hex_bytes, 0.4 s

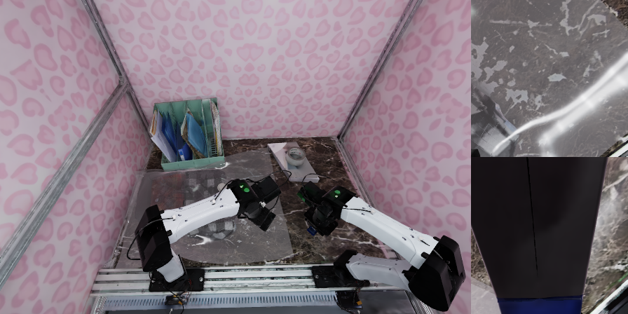R 302 764 282, 11 99 7, 63 -1 -78, 33. L 66 711 311, 18 96 22, 77 0 -63, 94. Camera 873, -1 77 64, 100 1 0

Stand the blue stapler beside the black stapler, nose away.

86C81781B8077F276FFFF800800800800800800014
